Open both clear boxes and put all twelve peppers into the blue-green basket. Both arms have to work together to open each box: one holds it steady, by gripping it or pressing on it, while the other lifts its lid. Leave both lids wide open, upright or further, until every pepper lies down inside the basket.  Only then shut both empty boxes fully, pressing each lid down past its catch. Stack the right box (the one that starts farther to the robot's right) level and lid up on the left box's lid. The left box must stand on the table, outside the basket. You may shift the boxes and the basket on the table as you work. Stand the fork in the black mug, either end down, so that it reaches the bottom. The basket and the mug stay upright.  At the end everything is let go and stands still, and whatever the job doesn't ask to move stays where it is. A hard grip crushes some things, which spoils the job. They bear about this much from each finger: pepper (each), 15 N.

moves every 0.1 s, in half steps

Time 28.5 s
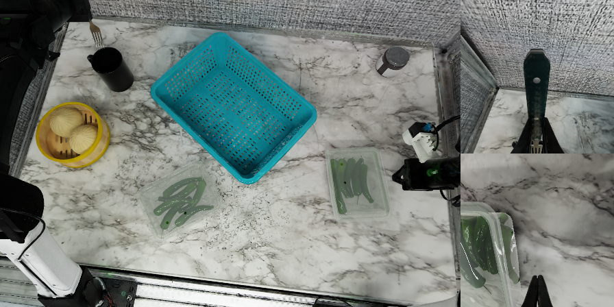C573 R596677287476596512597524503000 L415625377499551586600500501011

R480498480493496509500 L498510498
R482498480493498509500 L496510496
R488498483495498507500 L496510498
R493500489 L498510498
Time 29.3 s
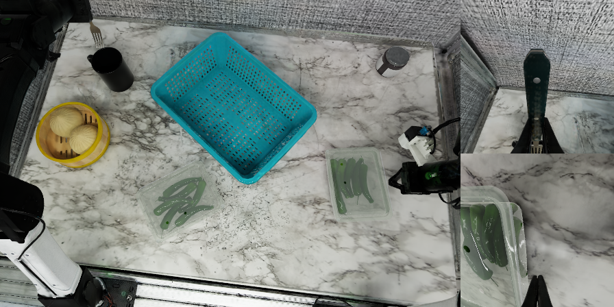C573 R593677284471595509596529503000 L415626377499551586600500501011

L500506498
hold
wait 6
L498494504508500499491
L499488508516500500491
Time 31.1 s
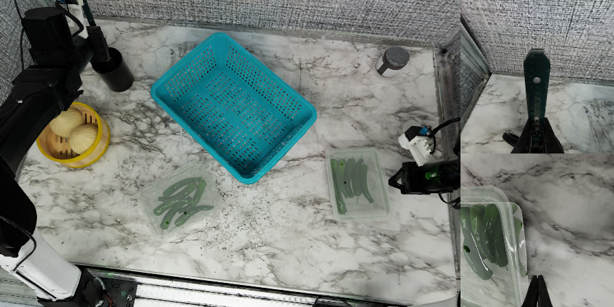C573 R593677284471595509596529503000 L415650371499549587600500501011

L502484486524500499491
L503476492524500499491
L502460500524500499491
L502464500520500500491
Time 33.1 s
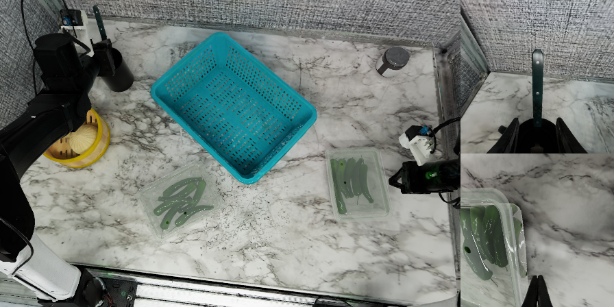C573 R593677285471595509596529504000 L416655368499542591600500501040

hold
L500490478
L501480456
L500466426502502502500
L500452411
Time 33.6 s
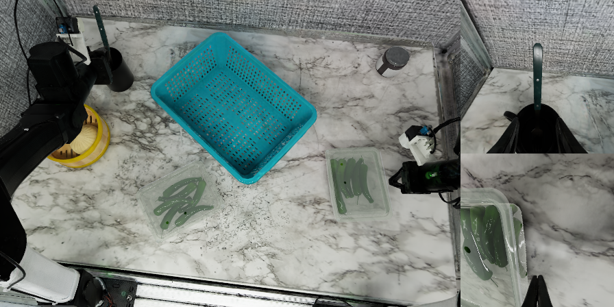C573 R594677285471595509596529504000 L416652359499542591600500501040

L521454397507508505500
L542460391507514507500
L573478383506524515500
L591486381508532521500
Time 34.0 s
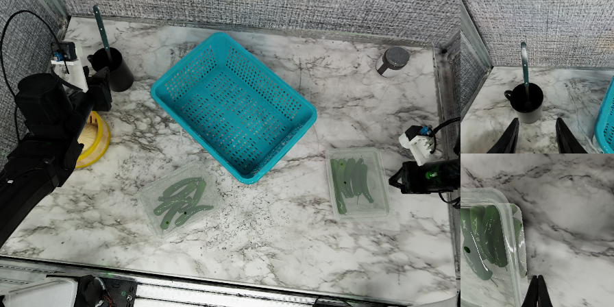C573 R594677285471595509596529504000 L424644339505538592600503493040

L604496384510542531525
L608500389512546537525
L615502399517554544513
L622508404519558548500
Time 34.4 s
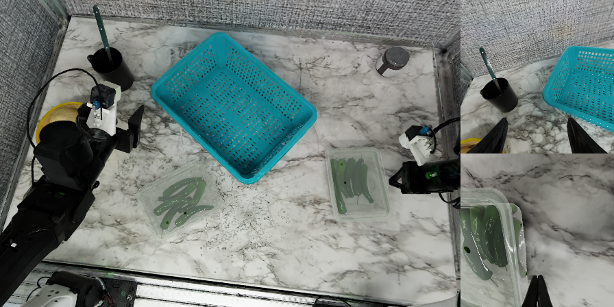C573 R594677285471595509596529504000 L441643321522535591594517471065

L629510411524562554500
L636508416528566555500
L640504424532568555500
L641500428536568554500
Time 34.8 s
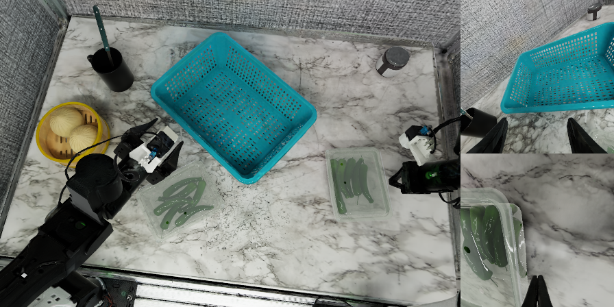C573 R594677285471595509596529504000 L467644303549533581566546441065

L646500433538566552500
L650504437538564550500
L655506446537560546500
L658500454538558538500
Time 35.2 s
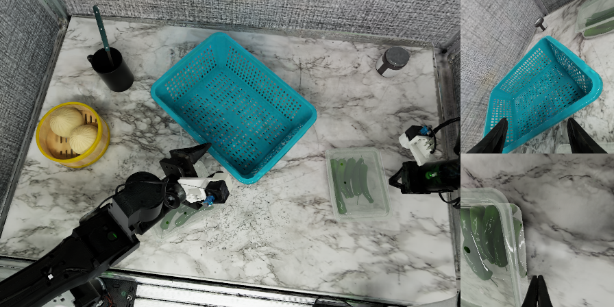C573 R594677285471595509596529504000 L491647290568537564528567431065

L659510462534552532500
L659522464530548531500
L657542468523542528500
L654556471519538526500
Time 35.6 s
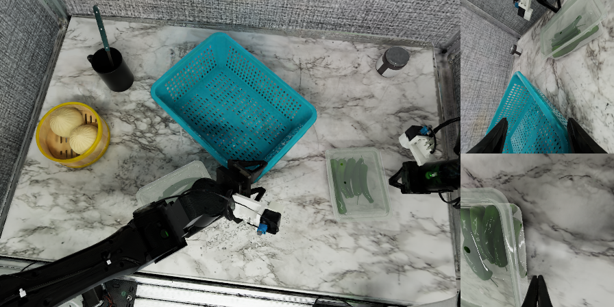C573 R594677285471595509596529504000 L514651283576542550500576435065

L642580478515532523500
L637596483510528521500
L617608489506522519500
L604610494502516516500
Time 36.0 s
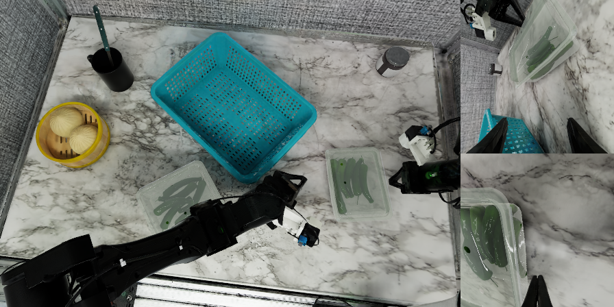C573 R594677285471595509596529504000 L535666278577551539480577440065

L576590500501510512500
L559572502501508508500
L535542504500504504500
L523524506
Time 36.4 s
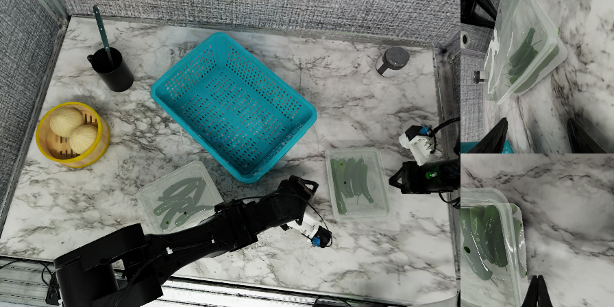C573 R594677285471595509596529504000 L545677278575555535473575440065

L515518504
L513518505
L510520503
L510520503
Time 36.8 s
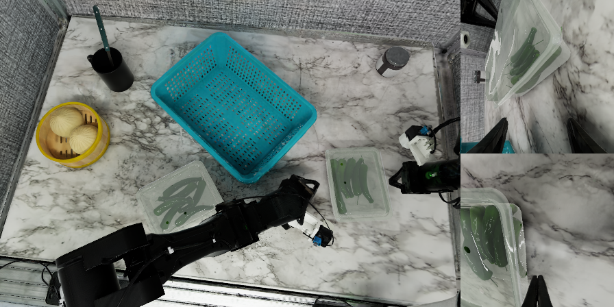C573 R594677285471595509596529504000 L545678278575555536473576440065

L508518503
L506512501
L504502502
L504496500
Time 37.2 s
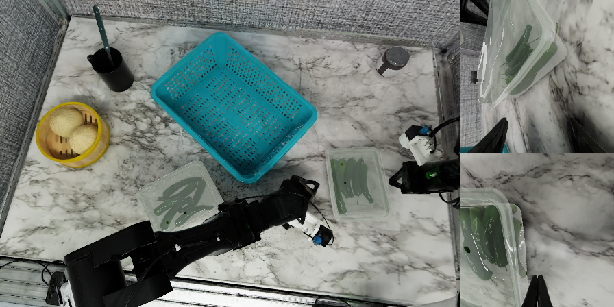C573 R594677285471595509596529504000 L546680278575556536472575440065

L504496500
hold
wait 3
R495504494 L506506499500502500500
R491510489496500500500 L512512501502504502500
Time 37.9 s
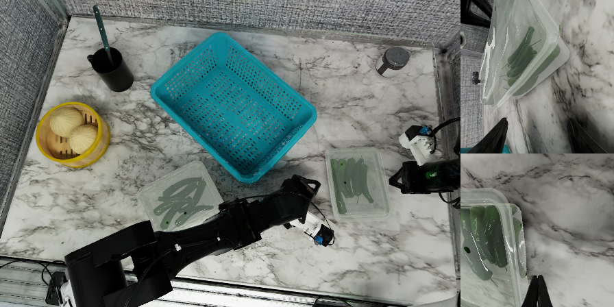C573 R594677285471595509596528504000 L547680279575555536472576441065

R486514483494498503500 L516516502
R483520476492498503500 L518516500
R483518476492498503500 L514516498
R486514481494498503500 L510518497500502502500
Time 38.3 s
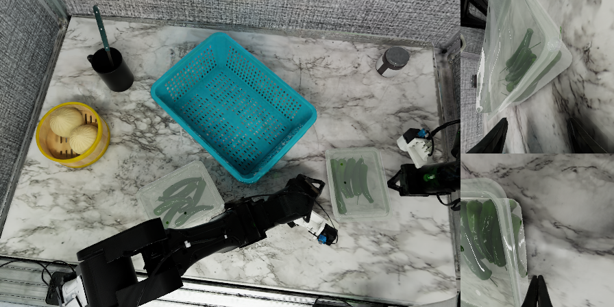C573 R593678283471595508596529503000 L550681279576554535472577442065

R489508487 L504524498
R489508489 L500530496497502506500
R489508489 L495530494497502508500
R489508489 L491530495497500510500
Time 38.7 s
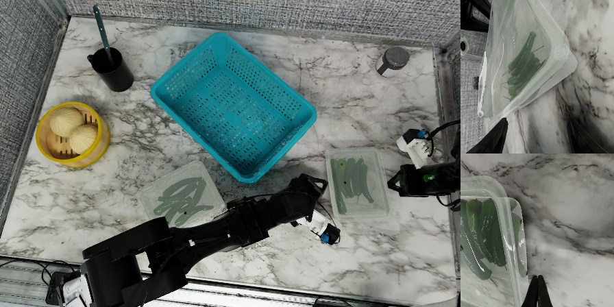C573 R593678283471595508596529503000 L551681280577553535473578443065

R489506491 L489532493497500510500
R491504495 L487530493497500510500
R496502496 L487530493497500510500
L487532493495500511500
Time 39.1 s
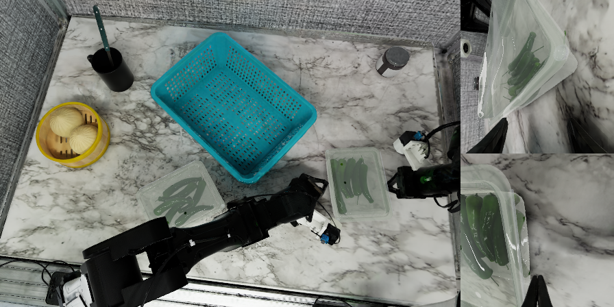C573 R591679282470595506595530504000 L552681280577553535473578443065

L487530493495500511500
L487530493495500511500
L487530493495500509500
L487530495495500509500
L487528495497500508500
R490500499498496500500 L489528495493498507500
R480500498498494500500 L489528493489496505500
R470500497498490500500 L489528495489496505500
R465500496498490500500 L489528493491496507500
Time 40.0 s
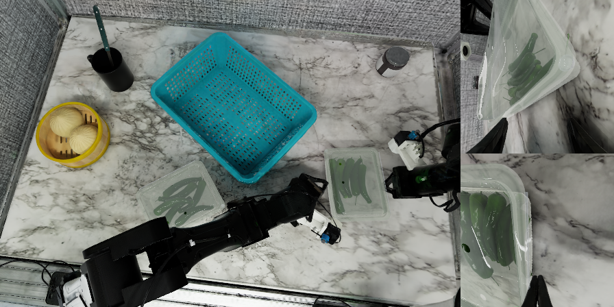C573 R589679282470595505595529506000 L551681280577553536474577442065

R465500496498490500500 L489528493493498507500
R457500493496488504500 L489528493493498507500
R457500491495490509500 L489528493493500507500
R456500489495492513500 L489528493495500509500
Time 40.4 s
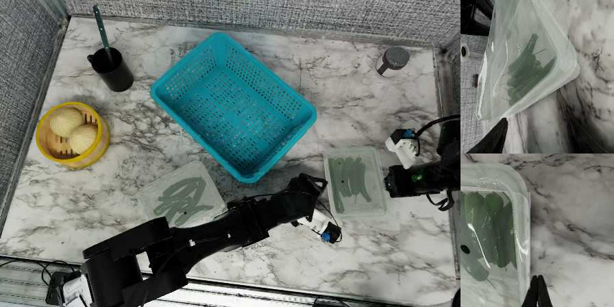C573 R589679283476597506597523509000 L551681280577553536475576440065

R456500487494494515500 L489528493495502509500
R458500485494494517500 L489528493495502509500
R456498485494494517500 L489528493495502509500
R456500485494494517500 L489528493495502509500
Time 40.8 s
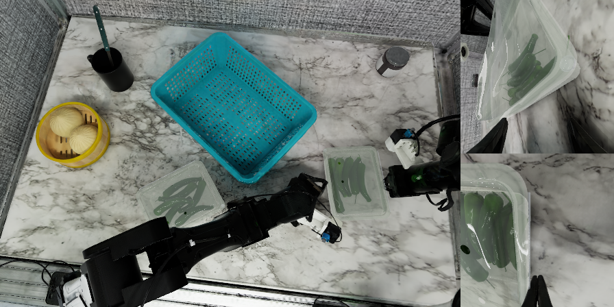C573 R589679283477597506597522510000 L551681280577553536475576440065

R456500485494494517500 L489528493495502509500
R456500485492494517500 L489528493495502509500
R458498485492494517500 L489528493495502509500
R458498485492494517500 L519458494498502466500
R458498485492494517500 L550388496502502423500
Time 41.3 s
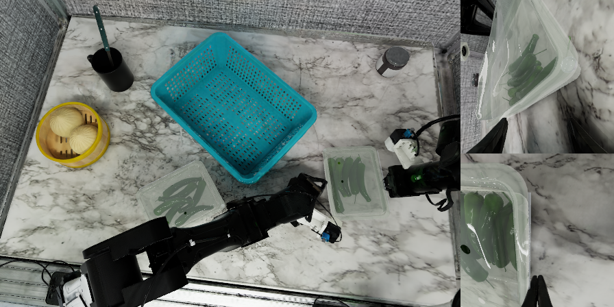C573 R589679283477597506597522510000 L551681280578551537479577439065

R458498485492494517500 L550390496504502425500
R462498484492496517500 L550392496505506437500
R458498485492496519500 L541394491509508451500
R458498483492496521500 L539396490509510459500
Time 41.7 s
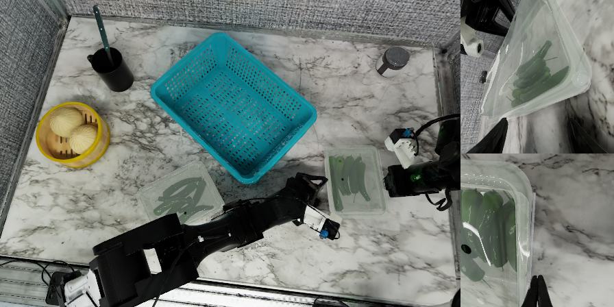C573 R589679283478597506597521510000 L553681281582541539491577437065

R458498483492494521500 L537396488512512460500
R456498483492494521500 L537396488512512462500
R456498483492494521500 L537396488512512462500
R458498483492494521500 L537396488512512462500
R456498483492494521500 L539384488511512456500
R456498483492494521500 L541372487512512448500
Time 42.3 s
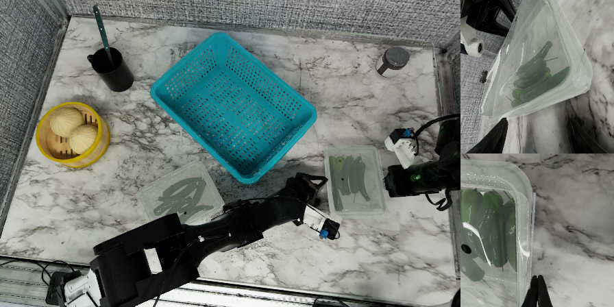C573 R589679283478597506597521510000 L553681281583541539492577437065

R456498483492494521500 L541374487512512448500
R456498483492494521500 L541374487513512452500
R456498483492494521500 L539378486513512456500
R456498483492494521500 L539380486513514458500
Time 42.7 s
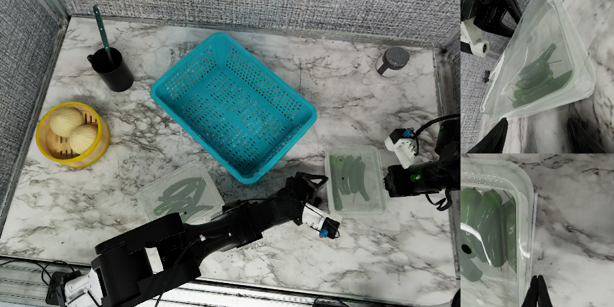C573 R589679283478597506597521510000 L553680282584538540495577437065

R456498483492494521500 L538380484513514458500
R456498483492494521500 L538380484513514458500
R456498483492494521500 L538380484513514458500
R456498483492494521500 L538382484513514458500
R456498483492494521500 L540370483515514452500
R456498483492494521500 L540360483516514446500
R456498483492494521500 L540364483516514448500
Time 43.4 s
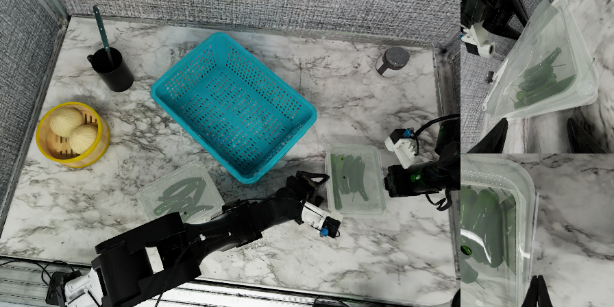C573 R590679283479598506597520510000 L554678282585534540499578437065

R456498485492494521500 L538370482515514452500
R454498485492494521500 L534384478513514458500
R456498485492494521500 L532396476512514462500
R456498485492494521500 L530396479512514462500
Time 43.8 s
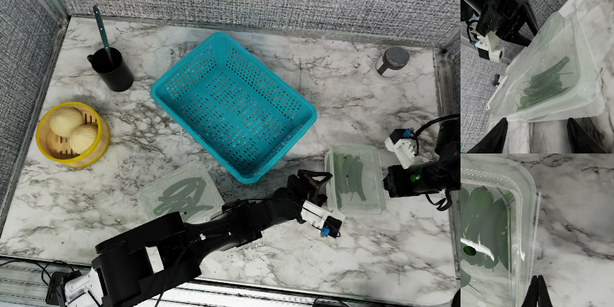C573 R590679283479598506597520510000 L555675283586530540502579438065

R456498485492494521500 L530396479510514465500
R456498485492494521500 L530396479510514465500
R456498485492494521500 L530396479510514465500
R456498485492494521500 L532388478511514458514
R456498485492494521500 L532382478511512454514
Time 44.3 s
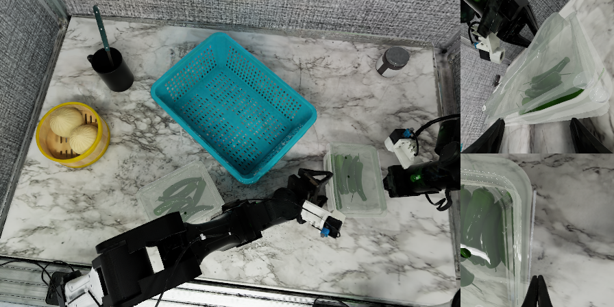C573 R589679283478597506597522510000 L555675282587529540502579439075

R456498485494494521500 L530384479511512456507
R468498487494498517500 L526390485511508458500
R468500487494498517500 L525390485510508461500
R468500487494498517500 L525390485510508461500
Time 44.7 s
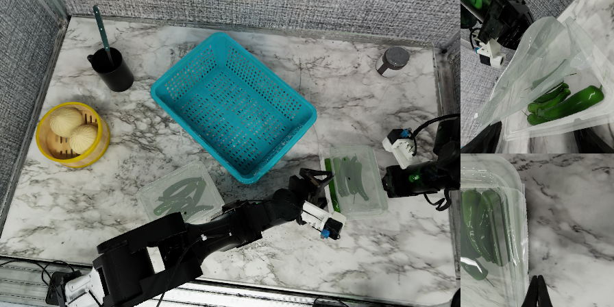C573 R588679283477597505597522511000 L556674282588527539502579439078

R468500487494498517500 L525390485510508461500
R468500487494498517500 L525390485510508461500
R468500487494498517500 L525390485510508461500
R468500487494498517500 L525390485510508461500
R479500490494500517500 L519416486506508479500
R489500493496504517500 L514442484504508496500
R498500498496506517500 L508446485501508508500
R512502503497510512500 L507440487502506514500
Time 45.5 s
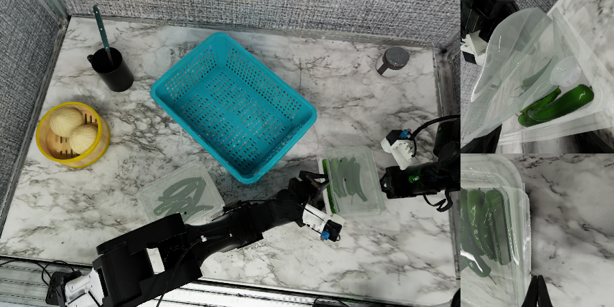C573 R586679282471596504595528510000 L555678280586536537494577437078

R521504508499508506500 L503430494502504516500
R523504511500506502500 L500428498502502518500
R524504513 L498426504502500518500
R526504513 L497430506502498518500
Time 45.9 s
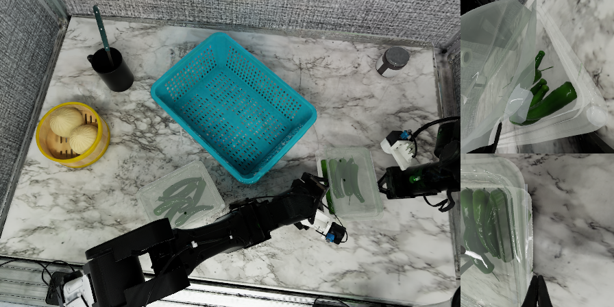C573 R585678281468595504594532509000 L554680278580551533481573434078

R526506513502504496500 L495432507504498520500
R526506513502504496500 L493436507504498520500
R523506511502502496500 L491438507504498522500
R517504508 L489440509505496524500
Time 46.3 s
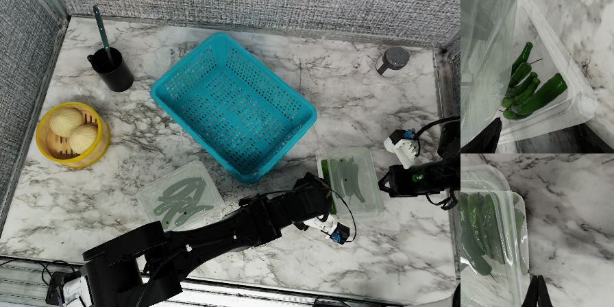C573 R587679282468595504594532507000 L552681277568566531467566432078

R511502505 L489442509503496524500
R508500503 L489446509503496524500
R506502503 L489454509503498526500
R506500503 L489468509503498528500
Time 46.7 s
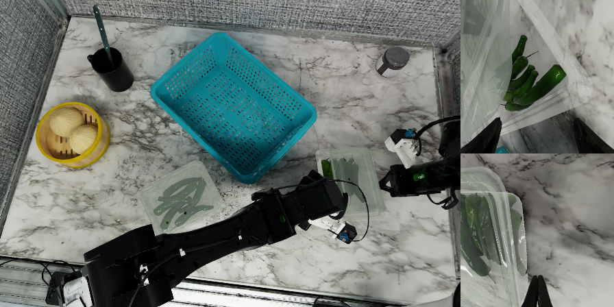C573 R588679283469595504595531508000 L550677277556577530457559431078

R504500502 L487482510501498530500
L485490508500496532500
L487486510501496528500
L493478511503498524500
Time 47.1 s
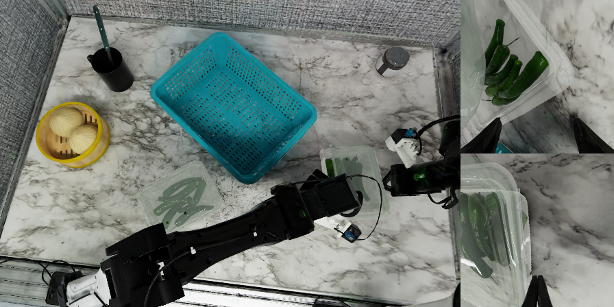C573 R588679283470595504595530508000 L549679277543586528448549430078

L499472510504498518500
L507470511504498514500
R496500498 L507458509505500506514
R494500499 L507448505504500502514
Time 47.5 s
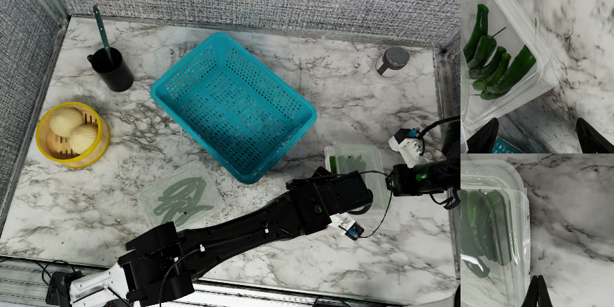C573 R590679283471596506596528507000 L547679278530591527443540429088

R490500497 L513432507506500495508
R490498497 L521420510507500491500
R490498497 L524422513507500489500
R490500497 L522430514507500489500
